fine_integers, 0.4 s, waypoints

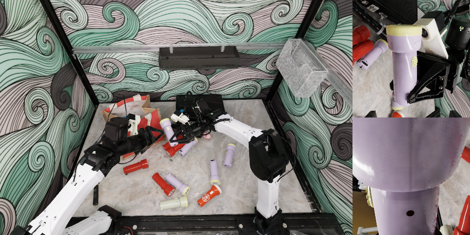R 282 54 220, -39 90 -21, 37 -6 -93, 37. L 261 115 279, 56 -68 -47, -2 -58 82, 64. Camera -161 25 879, 66 2 -75, -1 -100 -3
28172,5351,21954,-16672,-6369,650,3733,26065,11510,27918,21012,3122,6591,6432

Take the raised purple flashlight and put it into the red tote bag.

27958,5279,22663,-16543,-6497,540,1824,26058,11461,28115,21000,3155,6612,6574
